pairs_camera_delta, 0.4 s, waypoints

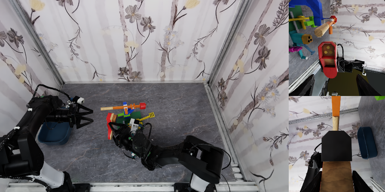R -156 152 754, -80 -49 36, -12 71 69, 47. L -255 98 745, 97 6 24, 22 -67 -71, 69. Camera 903, 0 -64 -77

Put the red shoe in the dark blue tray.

R: position x=-16 y=-15 z=-24 rotation rx=+3.3 ry=-7.7 rz=+2.3 grip=-44 | L: position x=+0 y=+0 z=-1 rotation rx=-0.2 ry=-0.1 rz=+0.5 grip=+1
